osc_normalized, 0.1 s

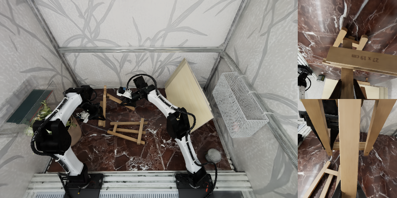R 401 120 217, -11 88 -47, 99 15 4, 18. L 320 231 169, -3 -42 -91, 97 19 -12, 18. Camera -119 -57 880, 64 0 -77, 0 -100 0

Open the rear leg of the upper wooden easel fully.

[0.000, 0.000, 0.000, 0.000, 0.000, 0.000, 0.88, 0.000, 0.000, 0.000, -0.004, 0.000, 0.002, 0.93]
